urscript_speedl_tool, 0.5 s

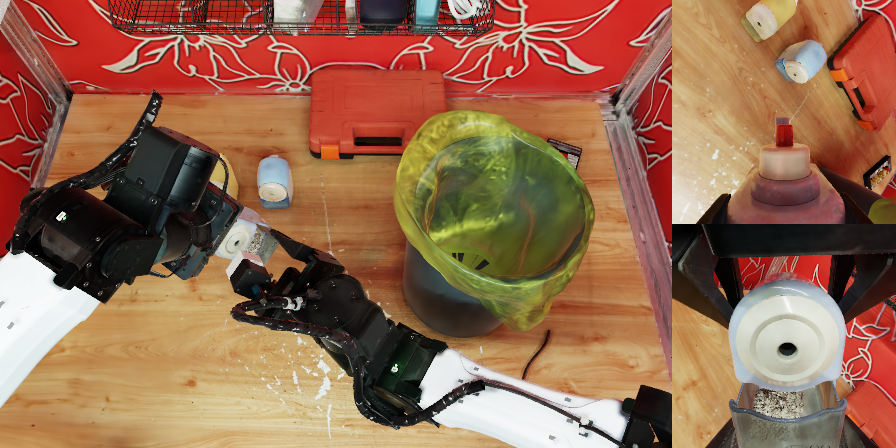R -100 605 273, -65 21 73, 57 -50 65, 54. L -162 577 307, 14 84 52, 57 -50 65, 54. Camera 838, -2 89 47, 100 2 0

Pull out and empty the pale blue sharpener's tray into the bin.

speedl(in_tool([0.015, 0.036, -0.159, -0.05, 0.01, 0.00]), a=5) # right
rq_move(220) # right
speedl(in_tool([0.000, 0.002, -0.001, -0.01, -0.01, 0.00]), a=5) # left
rq_move(218) # left
